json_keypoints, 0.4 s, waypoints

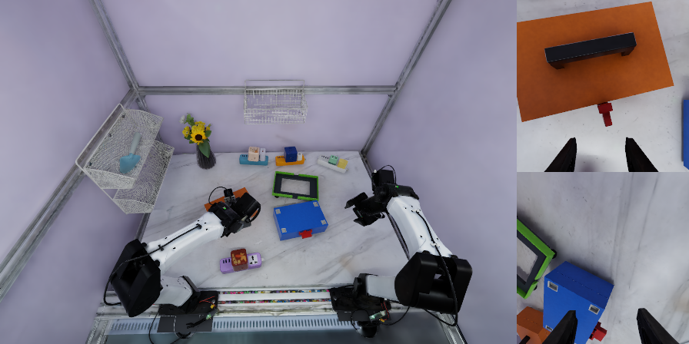R 269 -313 142, 29 18 -94, -81 -48 -34, 55. L 260 141 125, 51 6 -86, 24 -97 7, 43. Camera -128 63 874, 64 -1 -77, -2 -100 0
{"right": {"points": [233.6, -333.9, 254.7, 298.9, -295.0, 154.5, 238.2, -330.7, 129.1]}, "left": {"points": [198.9, 133.9, 228.1, 267.4, 111.0, 127.3, 252.4, 171.8, 122.8]}}

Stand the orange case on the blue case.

{"right": {"points": [233.6, -333.8, 254.8, 299.2, -294.7, 154.8, 237.6, -331.0, 129.0]}, "left": {"points": [223.3, 188.8, 252.1, 273.9, 133.0, 153.4, 295.7, 192.8, 151.3]}}
